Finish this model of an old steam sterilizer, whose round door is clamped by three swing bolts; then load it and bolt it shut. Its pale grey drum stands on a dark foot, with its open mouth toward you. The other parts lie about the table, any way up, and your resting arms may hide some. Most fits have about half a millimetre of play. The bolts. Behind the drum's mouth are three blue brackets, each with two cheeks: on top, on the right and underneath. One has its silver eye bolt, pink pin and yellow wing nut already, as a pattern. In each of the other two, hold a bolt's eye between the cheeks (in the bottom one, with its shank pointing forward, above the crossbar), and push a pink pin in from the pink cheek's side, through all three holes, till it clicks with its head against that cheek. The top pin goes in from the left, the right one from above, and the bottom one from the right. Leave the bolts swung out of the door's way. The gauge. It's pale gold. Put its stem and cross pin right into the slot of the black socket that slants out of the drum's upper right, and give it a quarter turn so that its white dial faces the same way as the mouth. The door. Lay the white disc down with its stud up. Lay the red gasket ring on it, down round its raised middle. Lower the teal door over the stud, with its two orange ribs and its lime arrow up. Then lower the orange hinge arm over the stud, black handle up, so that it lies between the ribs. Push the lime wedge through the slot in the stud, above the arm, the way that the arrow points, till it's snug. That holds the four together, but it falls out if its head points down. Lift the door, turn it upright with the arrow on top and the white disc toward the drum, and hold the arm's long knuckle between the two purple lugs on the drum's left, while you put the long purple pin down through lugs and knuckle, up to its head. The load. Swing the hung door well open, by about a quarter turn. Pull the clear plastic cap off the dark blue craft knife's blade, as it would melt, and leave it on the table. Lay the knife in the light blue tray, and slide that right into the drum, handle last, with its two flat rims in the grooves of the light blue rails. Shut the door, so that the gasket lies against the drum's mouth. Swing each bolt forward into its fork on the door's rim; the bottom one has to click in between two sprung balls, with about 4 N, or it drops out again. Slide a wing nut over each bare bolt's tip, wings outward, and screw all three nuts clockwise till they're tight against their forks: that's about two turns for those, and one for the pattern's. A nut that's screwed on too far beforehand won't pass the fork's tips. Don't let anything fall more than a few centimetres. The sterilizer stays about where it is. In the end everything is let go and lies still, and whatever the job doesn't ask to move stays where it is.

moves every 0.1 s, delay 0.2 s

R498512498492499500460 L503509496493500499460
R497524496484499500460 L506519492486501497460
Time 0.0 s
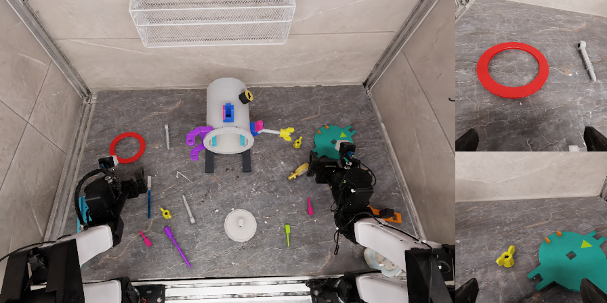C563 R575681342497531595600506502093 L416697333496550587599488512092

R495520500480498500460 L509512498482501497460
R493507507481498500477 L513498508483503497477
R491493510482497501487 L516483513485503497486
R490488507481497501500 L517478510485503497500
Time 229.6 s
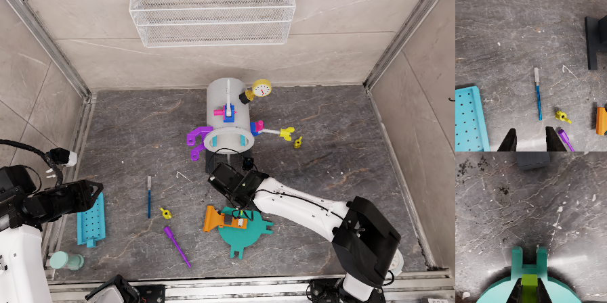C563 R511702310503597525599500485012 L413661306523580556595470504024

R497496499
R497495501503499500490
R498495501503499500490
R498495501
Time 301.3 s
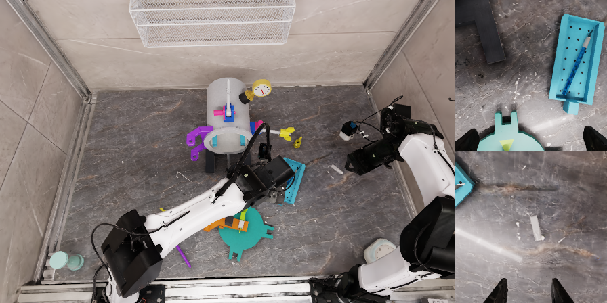C563 R595686332488598514589504546040 L522683316518591537597490476091

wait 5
L494500498499498500500
L487498496497497500500
L481497493496495501500
L477493491496495500500
L477490490496494500500
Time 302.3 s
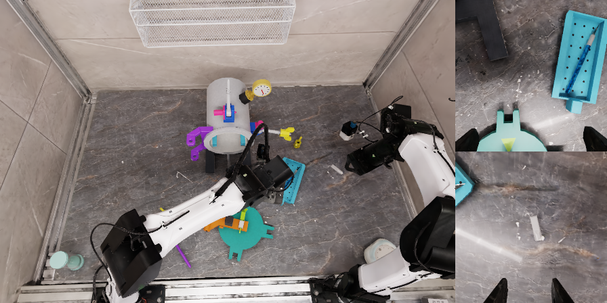C563 R595686332488598514589504546040 L520684315517592536597491478091

L477491489495494500500
L477493489495494500500
L476496487494494500500
L475497486494495501500
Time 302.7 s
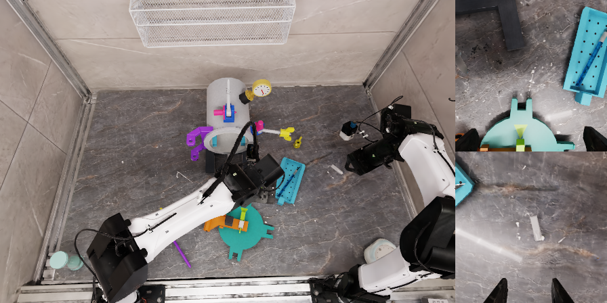C563 R595686332488598514589504546040 L514682313515593534598489484091

R500500501 L476496486495495500500
R491497500502499501500 L477496486495495500500
R483494499503497501500 L477497486495494501500
R472489494505495501500 L480497487495495501500
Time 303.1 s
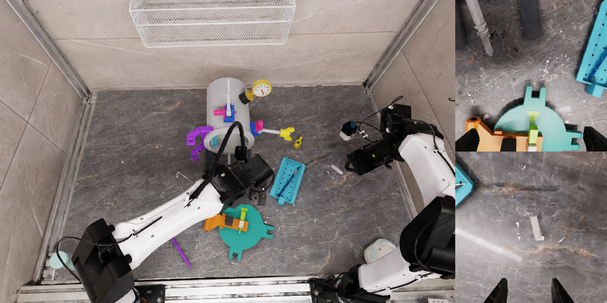C563 R595686332488598514589504546040 L507681310514594530599489490091

R461483490507492502500 L481498488495495501500
R459478489509492502500 L482499488495496501500
R459476489510492503500 L483500488495496501500
R459480487510492504500 L483500488496496501500
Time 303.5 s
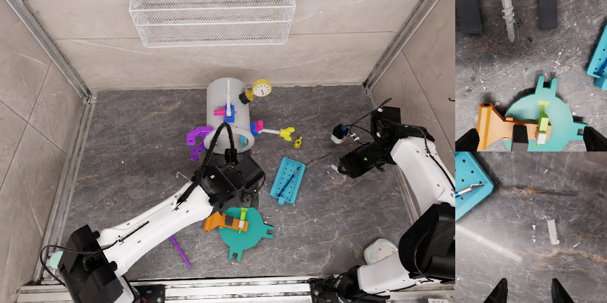C563 R587685330487598515585504552040 L502679307512595527599488496091

R457482485510491504500 L483500488496496501500
R469486490508494504500 L487500490497497501500
R468487493509494505500 L487499490496497501500
R465489494510493505500 L485500489496496501500
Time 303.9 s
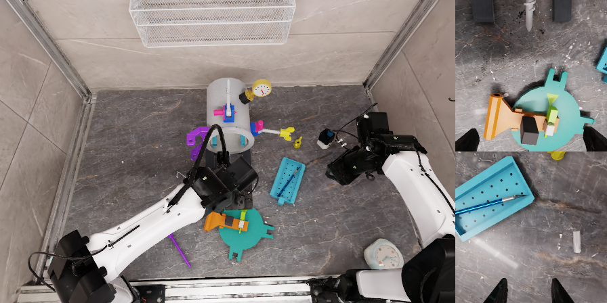C563 R575680324483596520579501561040 L497679305511596525599489500091

R463491492509492505500 L484500489496496501500
R457491495511490507500 L482500487495496501500
R457493500511491508500 L482499487495496501500
R462496501510492507500 L484500487496496501500
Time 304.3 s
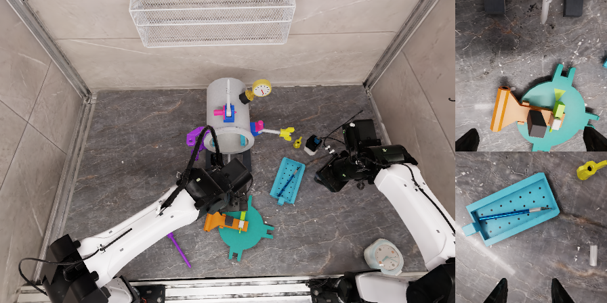C563 R565679321479595524573499568040 L494679303510597523599489504091

R460496500509491508500 L484501487496496501500
R458495499510491509500 L484501487496496501500
R455495497510490509500 L484501487495496502500
R453495494510489510500 L484501487495496502500
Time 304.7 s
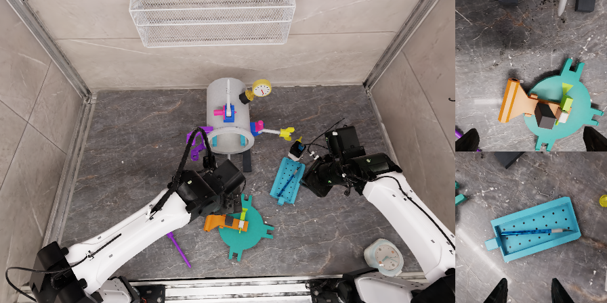C563 R554680319472592526566498576040 L490678300510597521599488508091

R453494492510489511500 L484502487495496502500
R453494489509489511500 L483503486495496502500
R464492493508492510500 L486502488496497501500
R464491491508492511500 L487501488496497501500
